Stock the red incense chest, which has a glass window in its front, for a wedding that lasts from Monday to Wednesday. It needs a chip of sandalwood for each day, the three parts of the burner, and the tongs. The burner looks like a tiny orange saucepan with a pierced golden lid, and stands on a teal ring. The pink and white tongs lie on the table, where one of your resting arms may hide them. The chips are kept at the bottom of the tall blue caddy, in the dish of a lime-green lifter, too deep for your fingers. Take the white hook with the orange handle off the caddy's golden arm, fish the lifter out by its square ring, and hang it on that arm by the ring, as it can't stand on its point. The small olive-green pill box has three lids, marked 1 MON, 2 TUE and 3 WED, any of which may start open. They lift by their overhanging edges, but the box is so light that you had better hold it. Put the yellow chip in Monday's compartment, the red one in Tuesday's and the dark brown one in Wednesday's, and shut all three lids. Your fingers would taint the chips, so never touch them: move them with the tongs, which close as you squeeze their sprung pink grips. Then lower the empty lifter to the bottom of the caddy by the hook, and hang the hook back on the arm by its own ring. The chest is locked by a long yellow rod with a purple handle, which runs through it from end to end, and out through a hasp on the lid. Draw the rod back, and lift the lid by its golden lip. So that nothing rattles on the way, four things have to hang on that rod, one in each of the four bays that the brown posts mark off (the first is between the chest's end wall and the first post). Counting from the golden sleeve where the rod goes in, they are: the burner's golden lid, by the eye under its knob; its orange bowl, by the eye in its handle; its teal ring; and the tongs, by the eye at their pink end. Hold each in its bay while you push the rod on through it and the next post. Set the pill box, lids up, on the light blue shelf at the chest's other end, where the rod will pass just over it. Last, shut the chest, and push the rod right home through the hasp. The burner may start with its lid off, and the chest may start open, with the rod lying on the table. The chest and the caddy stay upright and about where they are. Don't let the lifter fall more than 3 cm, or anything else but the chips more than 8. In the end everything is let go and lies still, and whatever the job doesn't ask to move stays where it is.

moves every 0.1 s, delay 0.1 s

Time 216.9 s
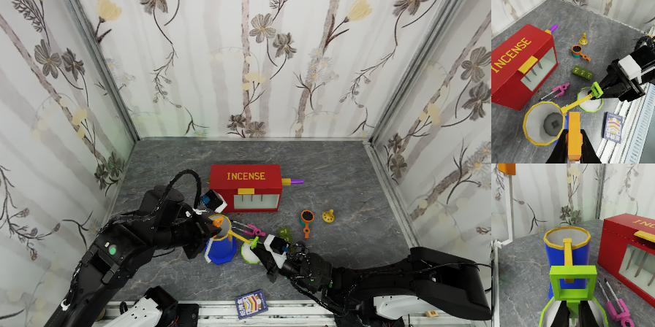C551 R509684319416512553553501585009 L487651319565565540555497416012

R523521498497508489500 L522456520510493491490
R526517497497509489500 L527450521511493490490
R522519499497508490500 L522457520510493490490
R522508498498510491500 L528450524513490485490
R523497495498512493500 L537443528516489481490
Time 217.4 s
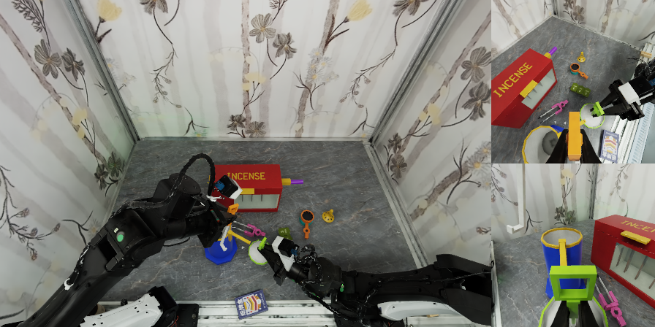C551 R514681317419513557558500582009 L497642322567560543556497417012

R525483495498517494500 L541437526518488478490
R525473502499522494500 L539437526517485477490
R516477507499521493500 L526450519513487481490
R511489508499517492500 L515459512510489485490
R507501507499512491500 L506465508508492488490
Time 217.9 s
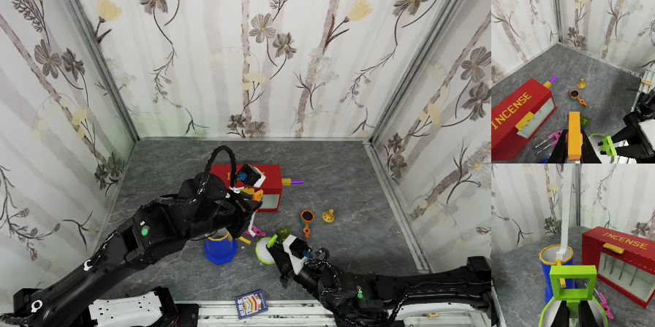C551 R519667314428510568569503573009 L512632326571546553560499420012

R505504505499509492500 L504469504507494489490
R502503502499506493500 L504472504506496490490
R501501501499505495500 L504474503506496491490
R500502501499504495500 L503475504506497492490
R499502501499504495500 L504476503506497492490
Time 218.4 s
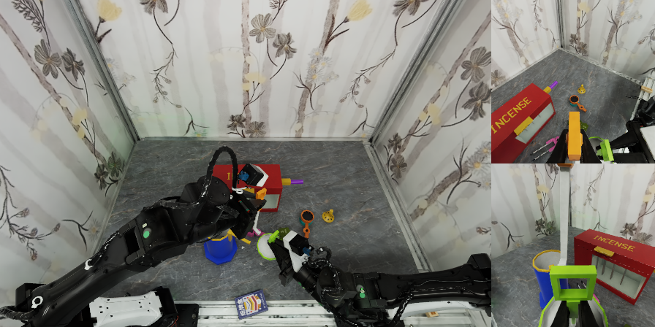C551 R520663315433511573574502567009 L513630325572543555561499421012

R499502500499504495500 L504476503505497492490
R499501500499504496500 L504476503505497492490
R500504500499503496500 L503476504505497492490
R501507501500503495500 L502476506505496492490
R501510501500503494500 L501476506505496492490
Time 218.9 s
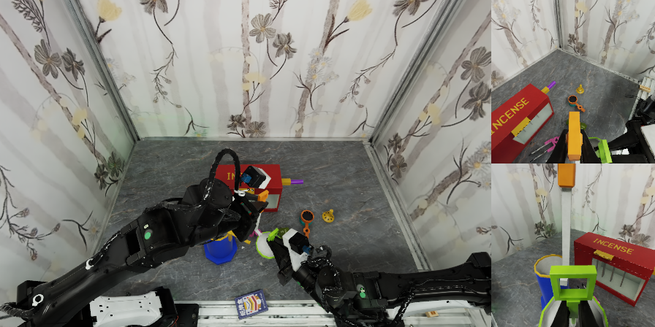C551 R519660314434511574575503566009 L514630324572543554561499420012

R501510501500502494500 L501475506505496492490
R501510501500502494500 L501475506505497492490
R501509500500502495500 L501478505505497493490
R500508500500502495500 L501485503503498495490
R500505500499501497500 L501493502502499497490
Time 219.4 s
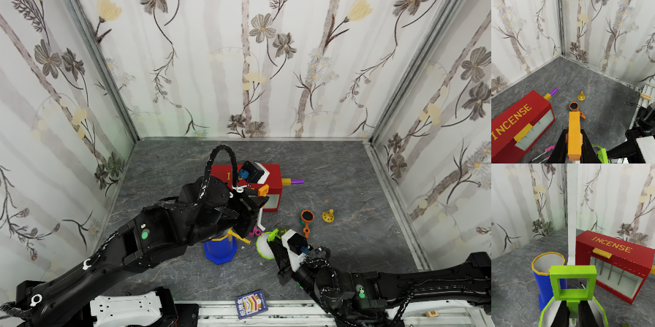C551 R519661315435513575576500565009 L514625325573537558562499422012

R501502501 L500497501
hold
L500502499
L499503499
R501498501 L499503499
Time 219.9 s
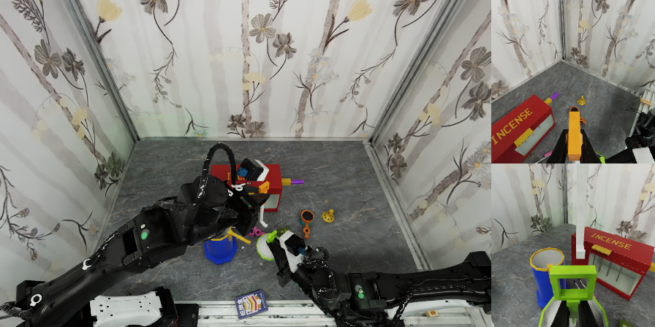C551 R519663314436515575576499565009 L515623326573535559563498422012

R501498501 L499503499
L499503499
L499503499
L499503500
L500503500
L500504500
L501504500
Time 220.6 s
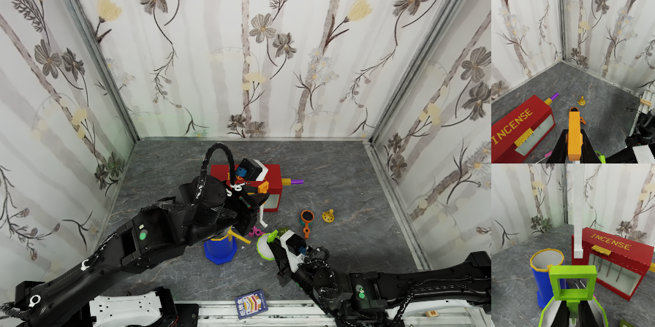C551 R519662314436515575576499565009 L514623326573534559563498422012

L501504500
L501502500
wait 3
L502501496500501500490
L504501492500503500490
L505501490500504500490
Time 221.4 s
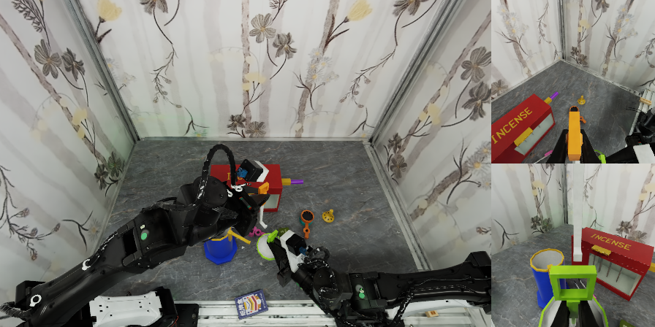C551 R519662314436515575576499565009 L515624325573535558563498422012

L506500489500504500490
L507499489500504500490
L508499489500504500490
L508499490500504500490
L508499492500503500490
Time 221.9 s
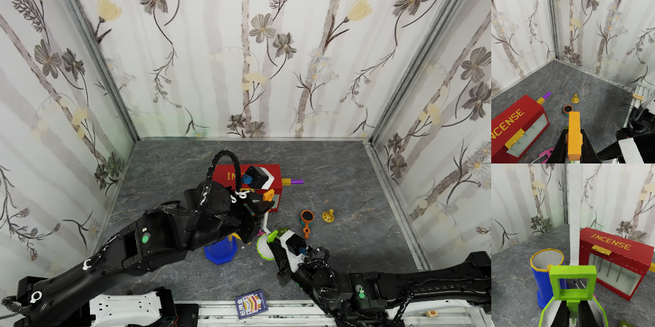C551 R519662314436515575576499565009 L517624321577535554558498419012

L507499494500503501490
L508499494
L508498494500503501490
L507496494
L504495497
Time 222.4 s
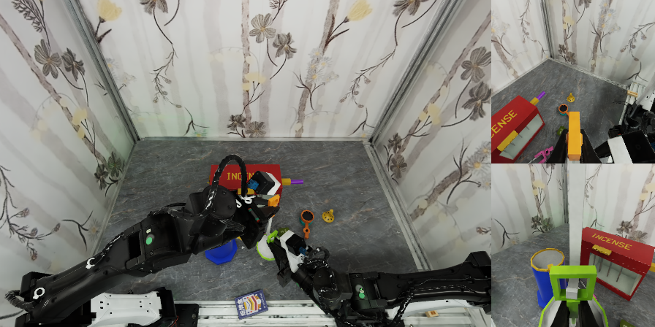C551 R519662314436515575576499565009 L520625319578536551555498416012

L504495497
L502495498
L502495499
L502495499
L502495499
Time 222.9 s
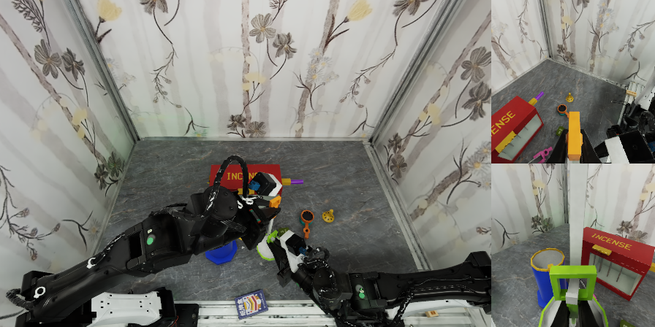C551 R519662314436515575576499565009 L521625318579537550554498416012

L501495499
L499496500
L498497501
L498500501
hold
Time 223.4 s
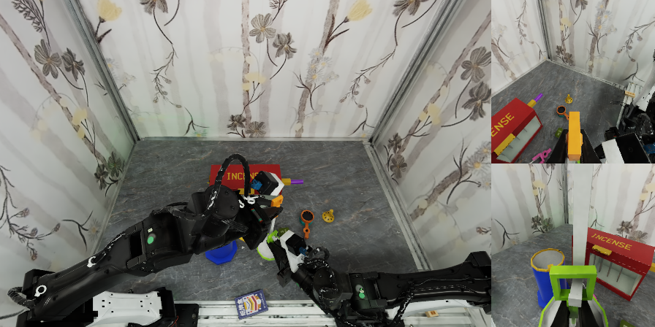C551 R519662314436515575576499565009 L521624318579536549553498415012

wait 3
L498497500500500499490
L497495499500500498490
L496492498501501497490
L495489498501501496490
L495490498501501497490
L496491498501501497490
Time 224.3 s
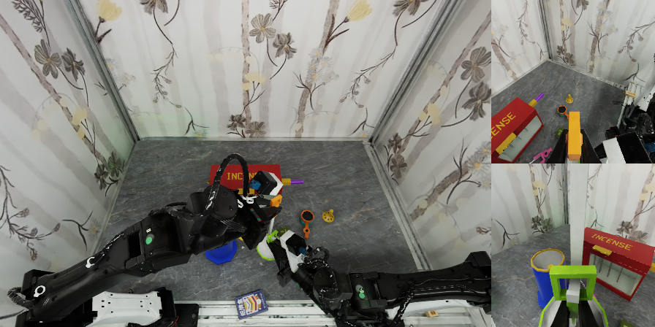C551 R519662314436515575576500565009 L521623318579536550554499416012

L498493498
L498494498
L498494499
L498495499
L498495498
L499496498
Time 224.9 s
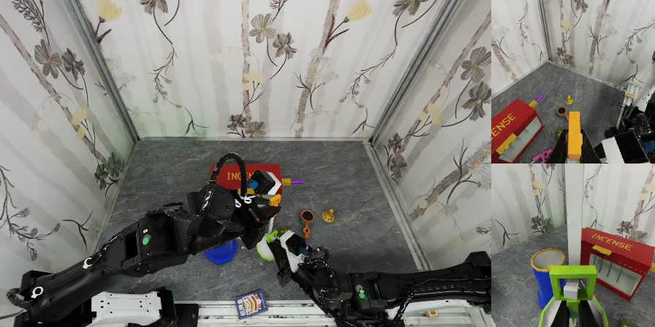C551 R519662314436515575576500565009 L520622317580535550554498416012

L500497499
hold
hold
hold
hold
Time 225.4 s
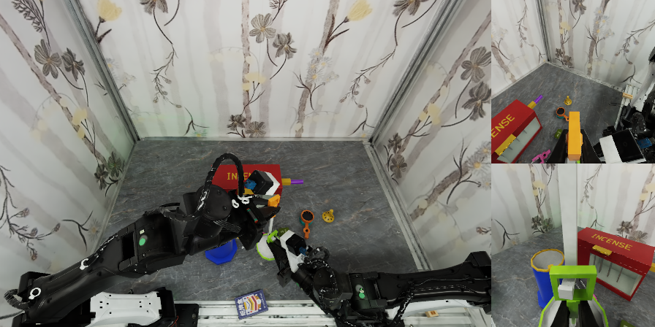C551 R519662314436515575576500565009 L520621317580534549553498415012

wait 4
L502499502
L503499503
L503500503
L503501502
R500500500500500500526 L502502501
R500500500500500500526 L502502500
R500501500500500500517 L501502501
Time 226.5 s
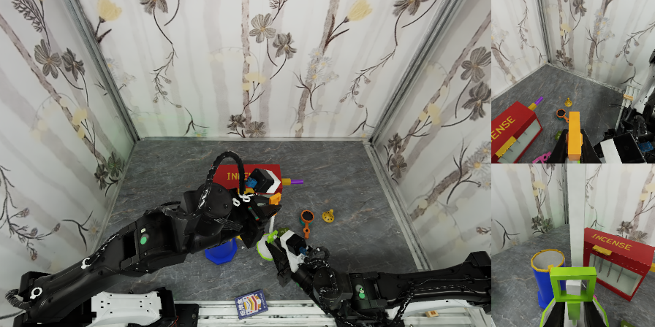C551 R519662314435514575576500565026 L520621317580533549553498415012

hold
R500502500
R500502500
R500502500
R500502500
R506501493
R512500486
R511501488
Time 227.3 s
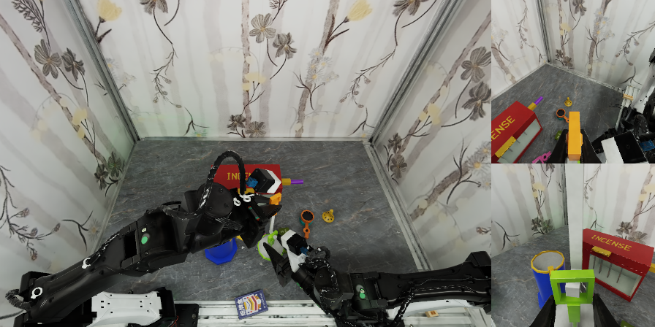C551 R520661314435513575576501565035 L520621317580533549553498415012

R513504488
R513509490500502496500
R513510488500501495500
R511509493500502495500
R510511495500502495500
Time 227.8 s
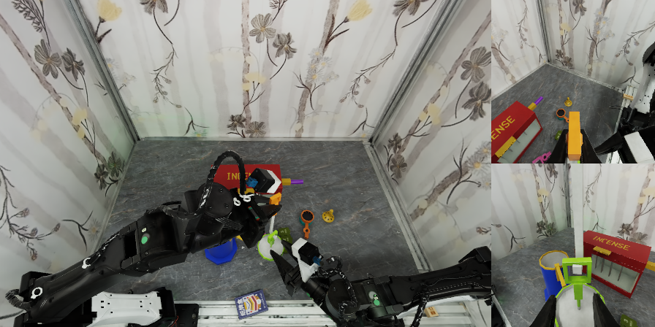C551 R523658308434511574575503566035 L520621317580533549553498415012

R509511495500502495500
R509509493500501496500
R509508493500501496500
R509507494500501496500
R508507494501501496500
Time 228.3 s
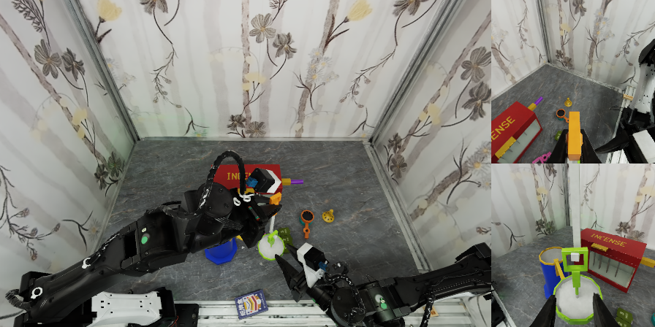C551 R526658305435512575576502565035 L520621317580533549553498415012

R506506497501501496500
R505506499501501497500
R503506500500501497500
R502506500500501497500
R502507499500501496500
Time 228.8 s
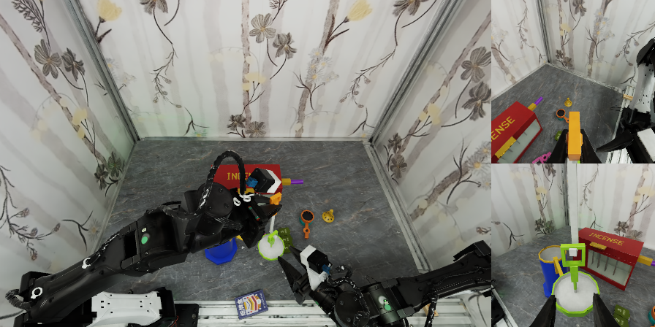C551 R528658304435512575576502565035 L520621317580533549553498415012

R501506499501500497500
R501505499
R500503499
R500503499
R500503500
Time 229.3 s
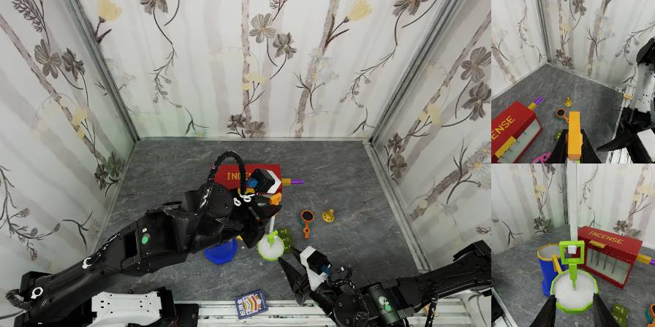C551 R528659304436513576576501565035 L520621317580533549553498415012

R500503500
R500503500
R500503500
R500503500
R500502500
R500502500
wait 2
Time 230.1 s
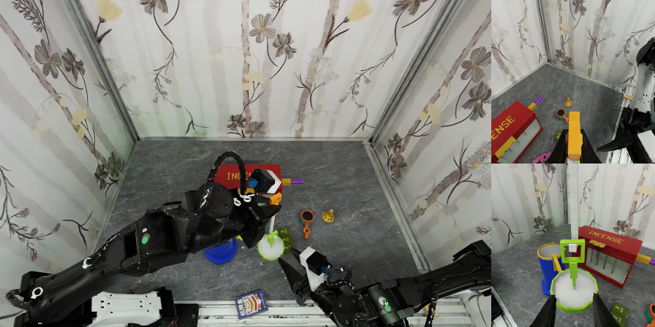C551 R528660304436514575576500565035 L520621317580533549553498415012

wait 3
L501496495499503501490
L502493491499506502490
L492492496499507502490
L481490501500507502490
L470491505500507501490
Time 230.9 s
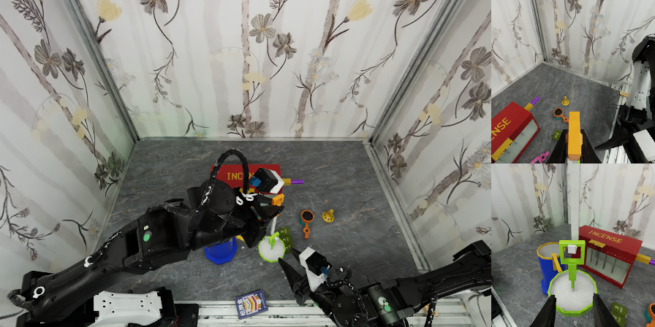C551 R528660304436514576576499565035 L521621318581535546550497413012

L467491502501509501490
L467490499501510500490
L469491496501511501490
R493500504497495495500 L471493496501512501490
R486501508494489489500 L472494495501513501490
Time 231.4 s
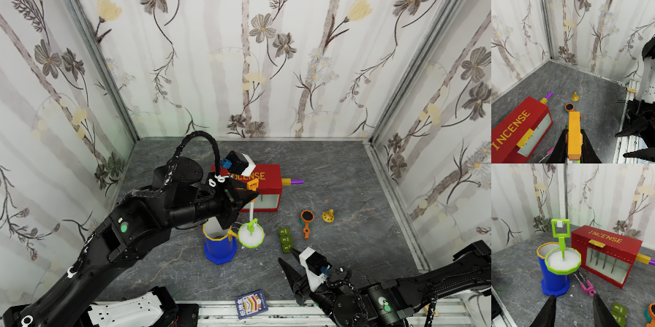C551 R528660304436514575576499565035 L508620326581536546550498413012

R481499510491483485500 L472494494501513501490
R478495508489479485500 L473493492501513500490
R477497503488476484500 L474493492500513500490
R477501500488474482500 L476496493499513500490
R478500501488475482500 L477496499499510500490
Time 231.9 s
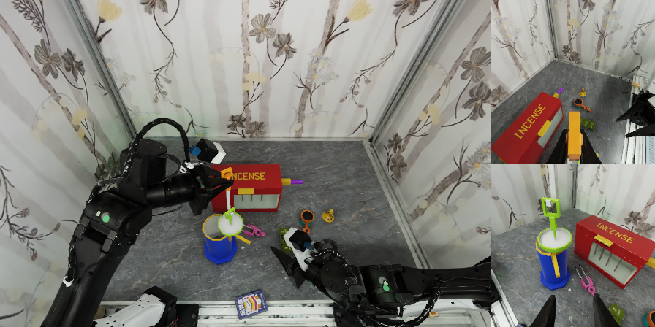C551 R523660312432532565567494574035 L493619332582536544547501412012

R480496503488476484500 L476495504500508500490
R482493504488478485500 L481498502500506500490
R483491505488479486500 L486502499500506499490
R484490505488479487500 L496508491498507498490
R486491505487480487500 L501511488497506498490
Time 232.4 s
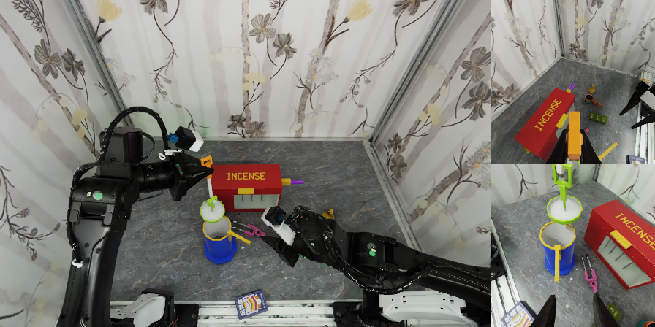C551 R516660320431556546551492586035 L483618340581536546548505412012

R488491505487481486500 L505517486495506498490
R488491504487481486500 L504517486495505498490
R490490503490484490500 L504509487497504498490
R493490501492488494500 L504502489498504498490
R496490499494491497500 L504499490498504498490
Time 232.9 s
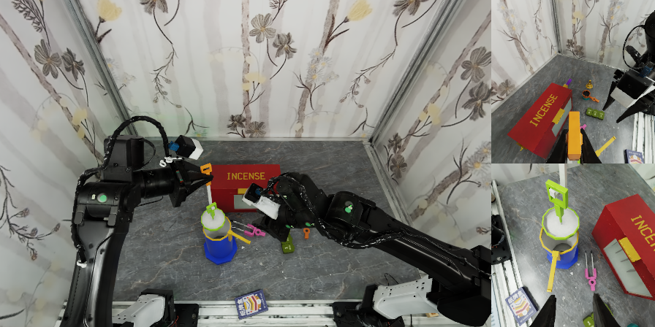C551 R510658328437572528537496593035 L482624339582538543546502411012

R495488499496493500500 L504499491498504498490
R495488501497495501500 L504499490498504498490
R495488501497496501500 L504499490498504498490
R494487502498497502500 L504499491498503498490
R494487503498497502500 L503500492497502498490
